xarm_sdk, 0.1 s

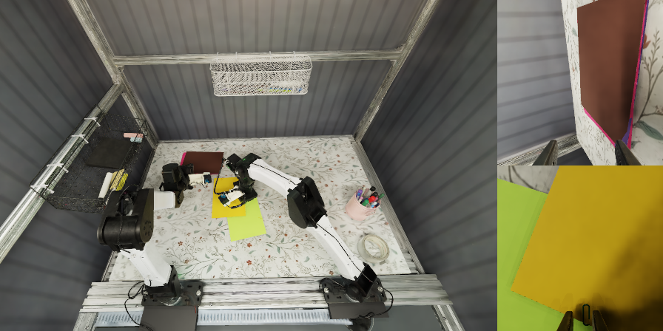R 344 69 26, -12 17 -98, 87 50 -2, 17. L 478 304 90, 88 -10 -46, -45 5 -89, 46. Camera -79 23 821, 62 2 -79, -1 -100 -3
right.set_servo_cartesian([344.1, 68.8, 25.8, -178.9, -12.1, 119.7])
right.set_gripper_position(154)
left.set_servo_cartesian([478.0, 303.9, 89.7, -117.1, 0.0, -96.3])
left.set_gripper_position(422)

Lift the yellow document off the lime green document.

right.set_servo_cartesian([346.0, 67.7, 22.9, -179.6, -11.8, 119.9])
right.set_gripper_position(151)
left.set_servo_cartesian([477.7, 304.0, 89.7, -117.1, 0.0, -96.4])
left.set_gripper_position(423)
